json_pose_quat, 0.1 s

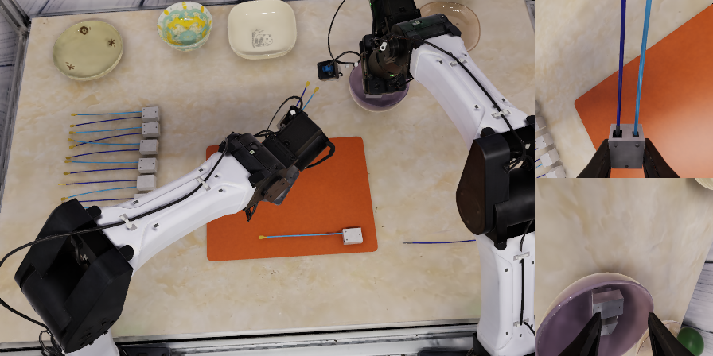R 532 -151 76, 40 9 -91, 90 12 41, 46. L 331 57 85, 47 11 -88, -42 -85 -33, 24. Camera 6 12 853, 37 4 -93, 1 -100 -4
{"right": {"position": [0.532, -0.151, 0.076], "rotation": [0.123, 0.641, 0.738, 0.171], "gripper": 0.046}, "left": {"position": [0.331, 0.057, 0.085], "rotation": [0.116, -0.935, 0.252, -0.220], "gripper": 0.024}}

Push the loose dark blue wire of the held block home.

{"right": {"position": [0.519, -0.143, 0.120], "rotation": [0.092, 0.647, 0.738, 0.168]}, "left": {"position": [0.338, 0.053, 0.107], "rotation": [0.141, -0.896, 0.318, -0.278], "gripper": 0.000}}
